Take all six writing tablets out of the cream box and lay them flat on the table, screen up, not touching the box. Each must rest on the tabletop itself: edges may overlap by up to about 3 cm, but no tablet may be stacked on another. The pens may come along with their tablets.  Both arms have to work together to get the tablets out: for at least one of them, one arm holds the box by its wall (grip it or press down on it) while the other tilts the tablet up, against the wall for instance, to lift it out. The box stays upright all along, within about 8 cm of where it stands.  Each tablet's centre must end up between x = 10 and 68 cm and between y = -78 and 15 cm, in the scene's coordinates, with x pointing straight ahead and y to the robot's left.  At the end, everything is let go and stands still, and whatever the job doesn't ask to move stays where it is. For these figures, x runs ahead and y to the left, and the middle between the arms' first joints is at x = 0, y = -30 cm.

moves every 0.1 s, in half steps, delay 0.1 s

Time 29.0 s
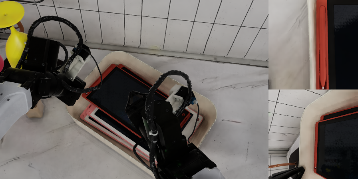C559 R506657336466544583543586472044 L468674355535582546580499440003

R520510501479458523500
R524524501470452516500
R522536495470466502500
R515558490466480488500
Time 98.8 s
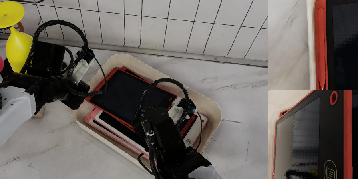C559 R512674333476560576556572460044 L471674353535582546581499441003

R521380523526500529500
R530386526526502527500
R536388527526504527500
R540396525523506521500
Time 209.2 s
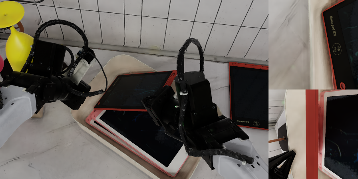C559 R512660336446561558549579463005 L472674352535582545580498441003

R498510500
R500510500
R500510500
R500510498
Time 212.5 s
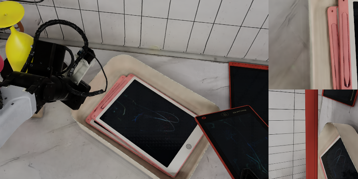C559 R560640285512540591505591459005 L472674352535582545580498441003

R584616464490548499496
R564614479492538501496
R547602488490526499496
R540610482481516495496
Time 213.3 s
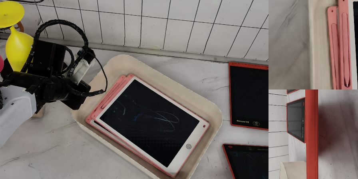C559 R572668280536549580495586449005 L472674352535582545580498441003

R511492494
R511492494
R511492494
R507494495
R504496497
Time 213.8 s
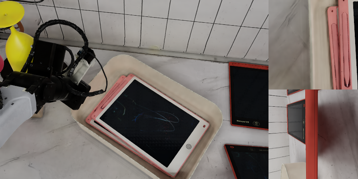C559 R573668280536549579494586449005 L472674352535582545580498441003

hold
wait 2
R490498501
R480498503
R485494510500502500532
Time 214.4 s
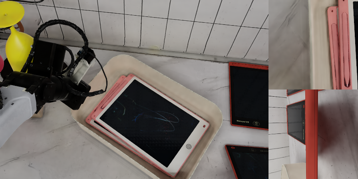C559 R573667280536549579493586450005 L472674352535582545580498441003

R488488518498500498532
R494502513494498501522
R495518505492496503500
R494544497486494504500
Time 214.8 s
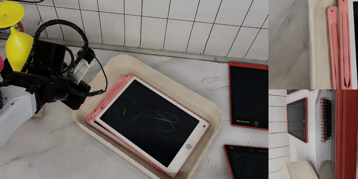C559 R571667281535550579493586449035 L472674352535582545580498441003

R493560493480494505500
R495570491478492505500
R495570491479492507500
R495562495473492508500
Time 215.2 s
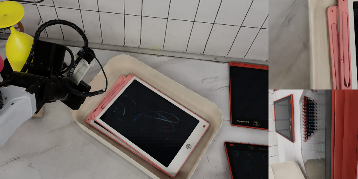C559 R571674280533558575492581441035 L472674352535582545580498441003

R492552501469492510500
R490538497465492511500
R485526496463492513500
R480516444465484521500
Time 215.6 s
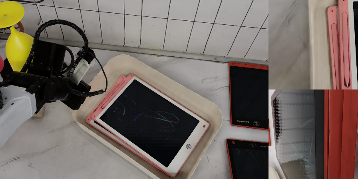C559 R572681279529569566490571430035 L472674352535582545580498440003

R477518390464476529500
R479516378472476530500
R483516393479478525500
R488520425482484515500
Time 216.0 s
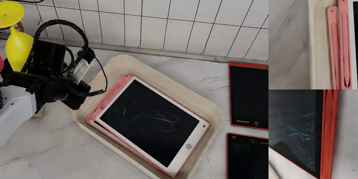C559 R569679267513578561488563423035 L472674352535582545580498440003

R490518443483488508500
R494464458486492504500
R495414466488494502500
R488386489490488497464
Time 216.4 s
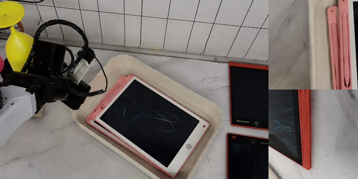C559 R569677260506581558488558420035 L472674352535582545580498440003

R481386507491482493464
R468436533482464484485
R455472559479446477500
R443490586478434473500
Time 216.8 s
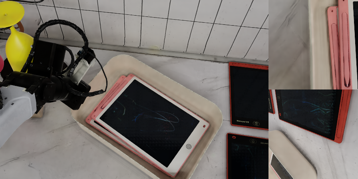C559 R566657265502580559494559420000 L472674352535582545580498440003

R435486604484426474500
R431474614493422477500
R428468621495418478500
R428480621495418478500
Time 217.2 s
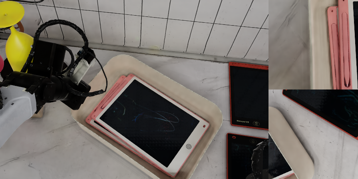C559 R557656281496587550527549417000 L472674352535582545580498440003

R429492617493420477500
R428522611491422477500
R430544608489424477500
R430566608487426478500
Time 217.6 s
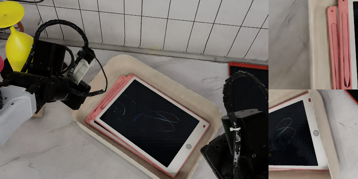C559 R546654302488589545558543431000 L472674352535582545580498440003

R430574608487428478500
R449554570492446483500
R472534528495464491500
R489514493495480495500
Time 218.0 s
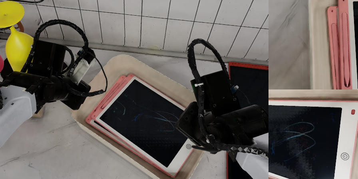C559 R538663319485592537579533448000 L472674352535582545580498440003

R489504495498486498500
R490502499498490500500
R490500501500492500500
R490502501500494502500
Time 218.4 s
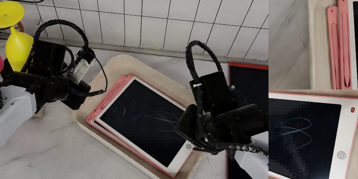C559 R538664318485593534582531452000 L472674352535582545580498440003

R492506501
R494506501
R496506501
R496506503
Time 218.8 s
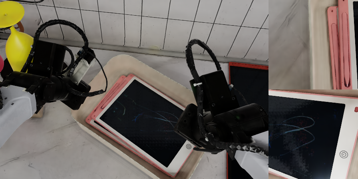C559 R537663318483592534583532454000 L472674352535582545580498440003

R498506502
R498506502
R498504502
hold
hold
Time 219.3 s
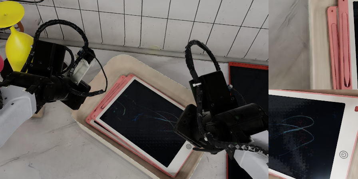C559 R537664318483593534583532454000 L472674352535582545580498440003

hold
R507508489488504487500
R517516474476510475500
R527524458465514462500
R540534440456520456500
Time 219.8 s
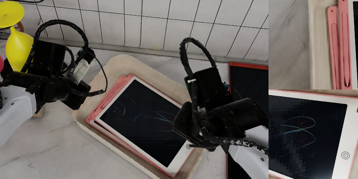C559 R536664319487594531584527453000 L472674352535582545580498440003

R552556436455518452500
R558574440457514449500
R559588446463510453500
R553588456470508458500
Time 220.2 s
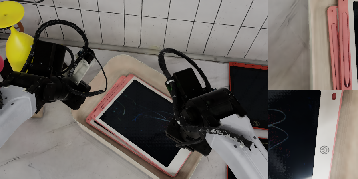C559 R538671314504599516584505447000 L472674352535582545580498440003

R544572466482506468500
R536560471487506476500
R531546476491506481500
R524536485494506487500
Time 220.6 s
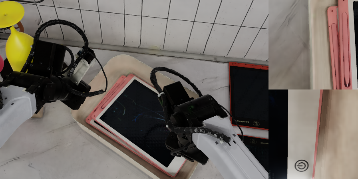C559 R542684310518598505583487446000 L472674352535582545580498440003

R520524487496504488500
R518516485497504490500
R520512485495504491500
R520510483495504491500
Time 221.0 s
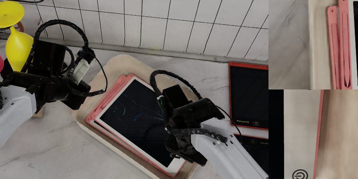C559 R543686311519598505583487446000 L472674352535582545580498440003

R520510483495504491500
R520510483495504491500
R520510483493504491500
R518508483493504493500
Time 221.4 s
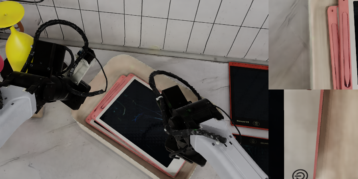C559 R543686311520598506583486446000 L472674352535582545580498440003

R518510483493504493500
R518510483493504493500
R514510486493502495500
R510508486494502497500
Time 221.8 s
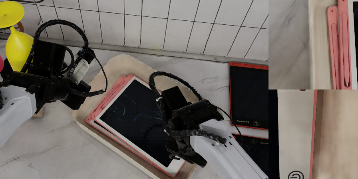C559 R544687309523597505582484445000 L472674352535582545580498440003

R500494502
R497492506
R497492506
R497492506
R499492506
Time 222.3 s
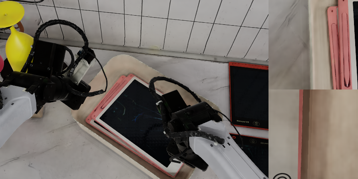C559 R545688307524597502581481445000 L472674352535582545580498440003

R497492508
R497494508
R497496506
R497500505
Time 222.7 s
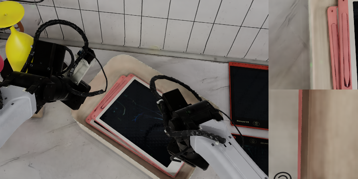C559 R545687308524597502581481445000 L472674352535582545580498440003

R496500503
R496500503
R493500507507498509500
R487502512513498518500
R484500514518498526500
R482492515520498532500
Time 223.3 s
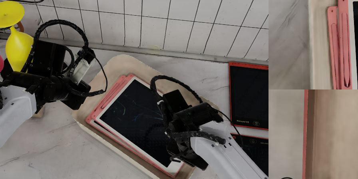C559 R544689309521598505582485444000 L472674352535582545580498440003

R479490521521498535500
R473490526523496535500
R471492526523496533500
R471492526523496533500
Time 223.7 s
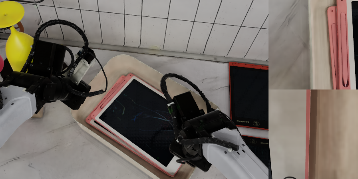C559 R543689310508599513582501442000 L472674352535582545580498440003

R477492521518496526500
R478492519515494518500
R482494515510494513500
R484496512508494511500
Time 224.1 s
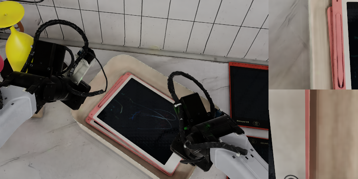C559 R542689312501598518581510442000 L472674352535582545580498440003

R485496510508494511500
R485496510508494511500
R485496508507494509500
R487498508505496505500
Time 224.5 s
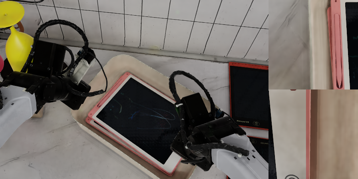C559 R541688312498598520581513443000 L472674352535582545580498440003

R489498506503496504500
R493498505
R495498505
R495498505
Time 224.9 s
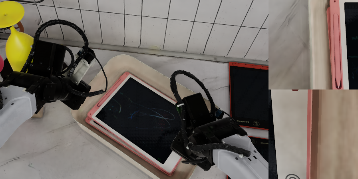C559 R541688313497598520581514444000 L472674352535582545580498440003

R495498505
R495500505
R495498505
R495498505
R495498505
R495498505
R495498505
R497488505
R497478505
R495466507495500505500
R495454509487498508500
R491452511481494509500
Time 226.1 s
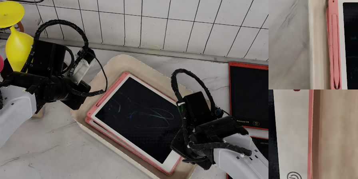C559 R540686314494598521581517444000 L472674352535582545580498440003

R494470499473492506500
R511502474466494501521
R522522457463496497521
R527530450467498494515
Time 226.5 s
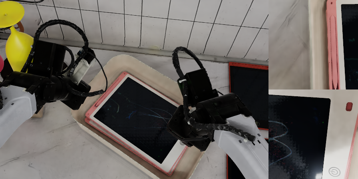C559 R535679320484597518582524447013 L472674352535582545580498440003

R525528458477500491500
R520518469483500490500
R519514473486500490500
R521514475486500490500
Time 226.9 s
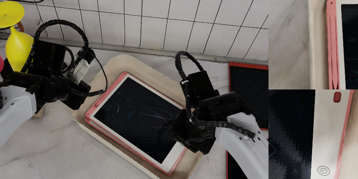C559 R536681318483598512582521447020 L472674352535582545580498440003

R521514473486502490500
R521514473486502490500
R521514473486502490500
R519514475486502490500
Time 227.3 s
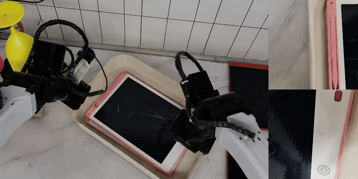C559 R536681318482598511582521447020 L472674352535582545580498440003

R517514479489502491500
R514510486493502493500
R511504494497502494500
R506500499
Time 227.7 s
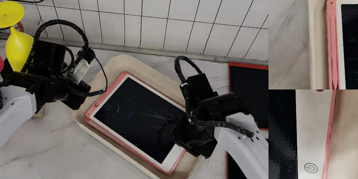C559 R538683315485599506583516446020 L472674352535582545580498440003

hold
hold
hold
hold
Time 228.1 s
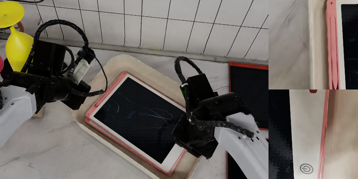C559 R539683314487599506583514446020 L472674352535582545580498440003

R498506502
R498514502
R498520502
R499522504
R497522506
R495520509
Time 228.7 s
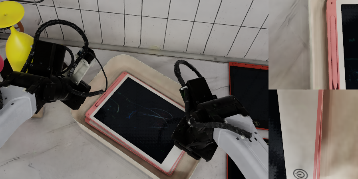C559 R539686313487599505583513446020 L472674352535582545580498440003

R495514511
R495510511
R495510509
R497510506
